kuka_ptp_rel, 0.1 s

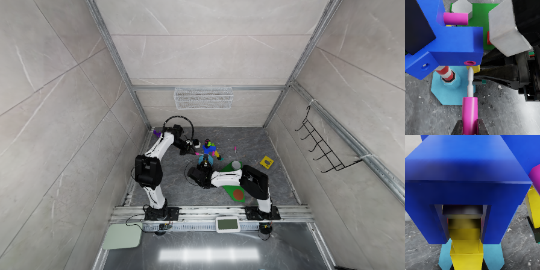R joints 68 116 69 -9 65 54, 305 38 118, 93 -12 -34, -13 -99 -2, 17. L joints -12 104 91 -72 43 85, 327 117 195, -8 -69 -72, -99 13 -2, 13. Camera -122 65 910, 65 -1 -76, -1 -100 0

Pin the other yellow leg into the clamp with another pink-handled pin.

R: GRIP(0.0)
L: PTP_REL {A1 -0.23, A2 -0.04, A3 0.00, A4 0.17, A5 0.00, A6 -0.29}
L: GRIP(0.0)
